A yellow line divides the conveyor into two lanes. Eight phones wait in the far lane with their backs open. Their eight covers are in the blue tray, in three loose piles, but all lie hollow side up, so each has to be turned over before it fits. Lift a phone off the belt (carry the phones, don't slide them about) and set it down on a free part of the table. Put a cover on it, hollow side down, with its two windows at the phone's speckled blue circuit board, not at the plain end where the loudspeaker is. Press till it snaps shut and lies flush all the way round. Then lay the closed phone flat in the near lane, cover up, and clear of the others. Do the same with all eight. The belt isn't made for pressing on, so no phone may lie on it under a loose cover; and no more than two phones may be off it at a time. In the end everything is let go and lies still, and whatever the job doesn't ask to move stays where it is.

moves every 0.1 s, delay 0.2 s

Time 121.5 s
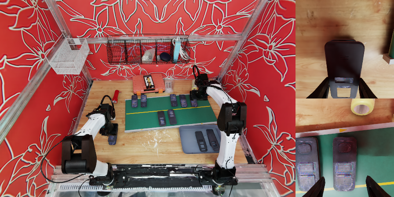C552 R580698398499595532600501502068 L434706332501600501600499500047

L500501497
L500500498
L500500498
L500500498
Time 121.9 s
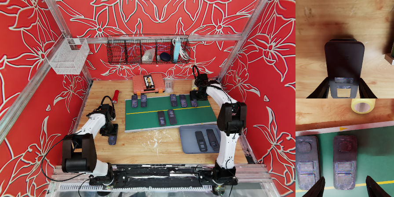C552 R580698398499595532600501502069 L434706332501600499600499500047

L500500498
L500500498
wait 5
R500504501 L499502500500499500490
R499508502501501501500 L499503500
R499510502 L499504501500498500490
R499513502 L499504502
R499517500 L499505504
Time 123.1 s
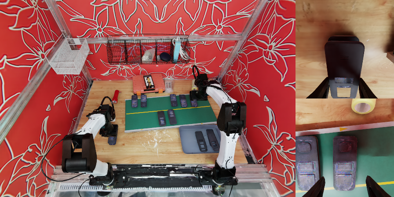C552 R580698399499594533600501502068 L434707331501600498600499500047

R499518500 L500507504
R499518500 L500507505
R499516500 L500508505
R499515499500501500500 L500508506
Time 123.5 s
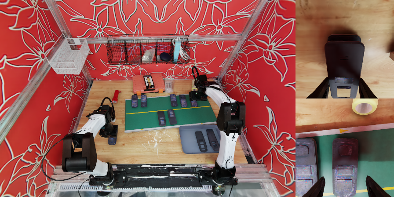C552 R580701400499594533600501502069 L434708330501600497600499501047

R498515499 L500510505
R498515499 L500512503
R498513499 L500514502
R498510498 L500517501
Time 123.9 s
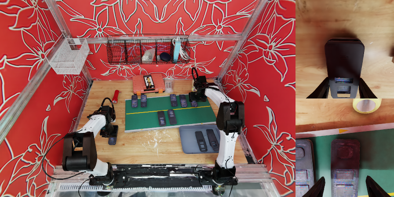C552 R580704400499594534600500502069 L434710331501600498600499501047

R498508497 L500520500
R498507497 L500522500
R499507497 L500523500
R499508496 L500527500
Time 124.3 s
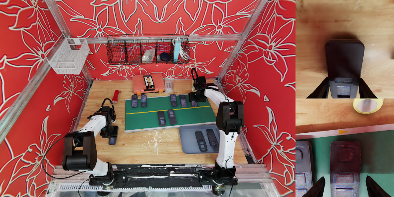C552 R580705401499594534600500502069 L434711331501600499600499501047

R499507497 L500529500
R499504498 L500530501
L500531502
L500533502
